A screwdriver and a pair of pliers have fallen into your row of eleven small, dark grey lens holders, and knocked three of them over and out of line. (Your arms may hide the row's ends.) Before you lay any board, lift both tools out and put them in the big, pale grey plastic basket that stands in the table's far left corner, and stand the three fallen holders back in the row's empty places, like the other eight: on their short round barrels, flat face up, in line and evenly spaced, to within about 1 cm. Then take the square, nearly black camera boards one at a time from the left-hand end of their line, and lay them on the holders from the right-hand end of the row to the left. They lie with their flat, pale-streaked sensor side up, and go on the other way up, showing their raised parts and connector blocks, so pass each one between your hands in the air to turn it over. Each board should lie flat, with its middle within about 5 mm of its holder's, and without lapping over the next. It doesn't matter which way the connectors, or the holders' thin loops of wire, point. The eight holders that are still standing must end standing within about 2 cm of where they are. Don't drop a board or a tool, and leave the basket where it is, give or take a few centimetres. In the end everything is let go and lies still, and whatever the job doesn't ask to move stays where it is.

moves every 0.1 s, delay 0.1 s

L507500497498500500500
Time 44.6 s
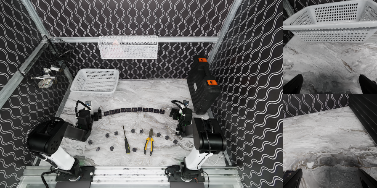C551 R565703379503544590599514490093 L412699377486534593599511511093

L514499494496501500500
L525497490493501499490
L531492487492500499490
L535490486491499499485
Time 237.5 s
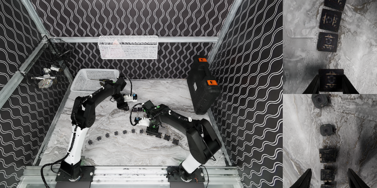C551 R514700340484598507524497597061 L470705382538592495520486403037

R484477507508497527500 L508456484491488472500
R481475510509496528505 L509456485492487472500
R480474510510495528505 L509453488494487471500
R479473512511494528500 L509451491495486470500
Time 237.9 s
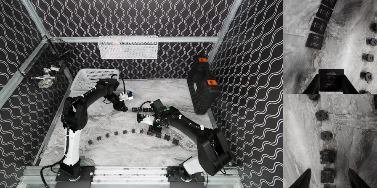C551 R513694341462591514526495597065 L470698373558581490529468410037

R478472512512493528500 L509451492495486470500
R479470512513492528500 L509451492495486470500
R479468512513492528500 L509451492495487470500
R479467513514491528500 L509450492495487470500
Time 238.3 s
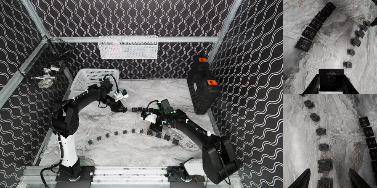C551 R510688344442579521525493597065 L471690367576565493534452419037

R479466513515490528500 L508449492496487470500
R479465512516489528500 L508449494497487471500
R479463512517488528500 L507449495498488472500
R479460512518488527500 L507450498499489473500
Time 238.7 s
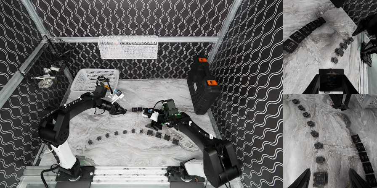C551 R506682347425561524522489597065 L473683360589546500533436431037

R480459512519487527500 L506452500500490475500
R481459511519486526500 L505454501501490476500
R482461510518486525500 L505454501502491478500
R482464509517485524500 L506453499503492478500
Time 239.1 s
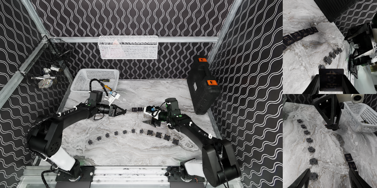C551 R502674351411539524517478596065 L474677356595530509529424442037

R482465507517485524500 L507451498503492479500
R483466506517485522500 L508451495503492478500
R484466505517485521500 L510450494503491478500
R484469503517485519500 L514454497503489477500
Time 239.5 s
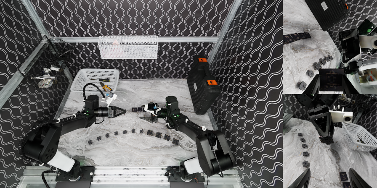C551 R497667354403518517511470595065 L476672353598515515521415451037

R483473500516486517500 L518456501503487477500
R482478497516486515500 L519461506504487478500
R481480495516486514500 L518468510504487480500
R479482495515488512500 L509474513505489485500
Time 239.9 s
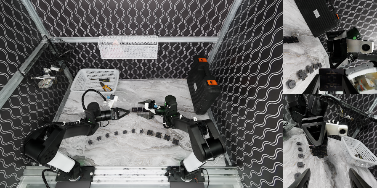C551 R492665355400503508506462592065 L483667350597501523511411456037

R481482496513491509500 L502476511507492489500
R483480497511494507500 L497476510508494492500
R487483498509496506500 L497480507508495494500
R489489500506498504500 L498484506507496495500
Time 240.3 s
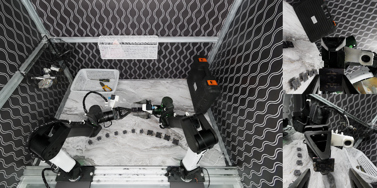C551 R486661354400496500502455589065 L484665351596495527508410457037

R490494502504499503500 L498485505507497496500
R489494502503499502500 L498487504507498497500
R491494504503500502500 L499491503505499498500
R491495505503501502500 L500494502503499499500
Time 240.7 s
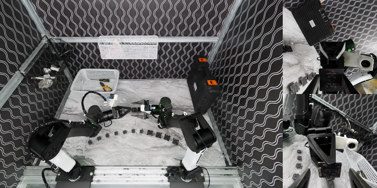C551 R484661353400495498500453589065 L484662352595491529506412454037

R492496506 L500497502
R494497506 L500498502
R496497506 L500498501
R497497507
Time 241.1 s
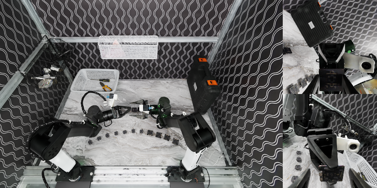C551 R483660353400495498500453588065 L484661352595490530506412453037

R497498506
R497498506
R498498504
R499497502
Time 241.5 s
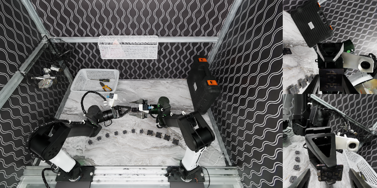C551 R482661354400495499501453588065 L484661353595490530506412452037

R499497501
R500498501
hold
hold
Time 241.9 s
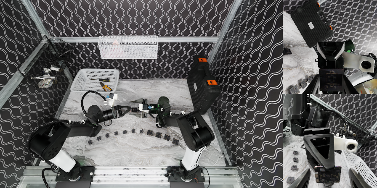C551 R482660354400494499502451587065 L484661353595490530506412452037

hold
hold
hold
hold
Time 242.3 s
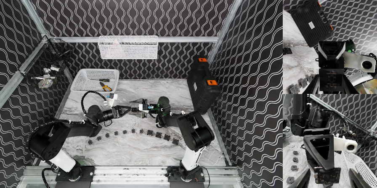C551 R482660354400494499502451587065 L484661353595491530506412453037

hold
R502501498
R505502496
R507503495
R507503494
R506504493
R505502494
R504502494
